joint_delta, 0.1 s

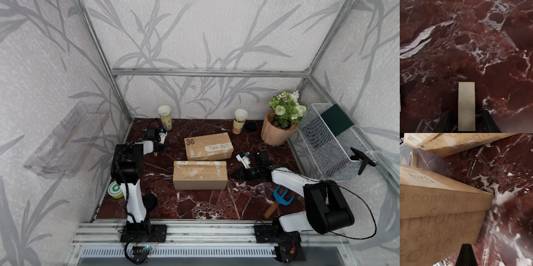R joints 13 81 35 -15 -45 15, 252 -123 76, 17 76 -62, 27 -65 -72, 0. L joints 1 116 69 -9 9 14, 478 285 14, 54 -15 -83, -27 -96 0, 33. Camera -139 61 879, 65 -1 -76, 0 -100 1

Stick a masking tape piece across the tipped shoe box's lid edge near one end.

L500501499496498500479
